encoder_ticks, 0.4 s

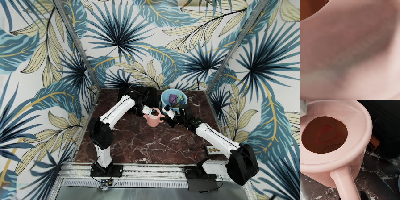R joints 28 76 51 -14 -24 -19, 305 -67 180, 42 69 -59, 85 -53 -2, 16. L joints -31 107 104 -75 6 78, 333 89 184, 11 -19 -98, -93 32 -17, 36. Camera -97 47 886, 62 -1 -78, 1 -100 3
2367,2918,2629,1883,1772,1836,16,1696,3263,3234,1197,2120,2939,36

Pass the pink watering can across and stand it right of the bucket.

2366,2916,2630,1882,1777,1841,0,1697,3264,3235,1197,2122,2946,58
